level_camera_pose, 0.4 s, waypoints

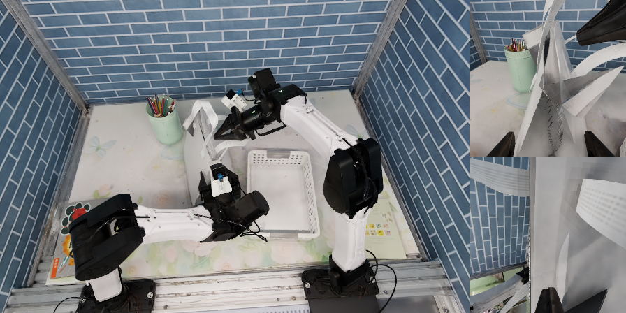R -55 618 477, -86 48 -14, 45 86 23, 0. L -71 692 400, -33 13 93, 94 2 33, 62. Camera 860, -1 83 55, 100 1 0
R486654369414548486545586523000 L482673350467513593594502533062

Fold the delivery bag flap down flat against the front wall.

R498646373414548486545587520042 L482673350466514593594502534060
